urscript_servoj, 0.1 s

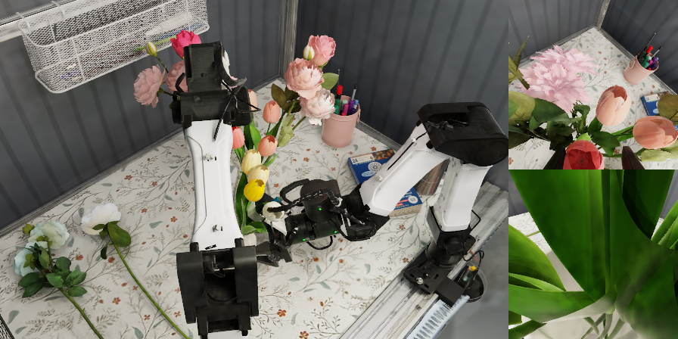R joints 50 96 32 47 -1 -1, 278 36 127, 60 75 -29, 78 -63 0, 60. L joints -37 119 135 -54 16 -4, 414 -65 337, 43 -68 -59, -72 -66 23, 43. Camera -115 385 891, 50 -48 -72, -69 -72 0
servoj([0.8684, 1.6725, 0.5597, 0.8232, -0.0134, -0.0165]) # right
rq_move(91) # right
servoj([-0.6483, 2.0806, 2.3525, -0.9418, 0.2824, -0.0734]) # left
rq_move(136) # left

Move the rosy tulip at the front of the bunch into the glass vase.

servoj([0.8685, 1.6699, 0.5537, 0.8222, -0.0136, -0.0177]) # right
rq_move(53) # right
servoj([-0.6275, 2.0231, 2.3170, -0.9950, 0.3128, -0.0510]) # left
rq_move(133) # left
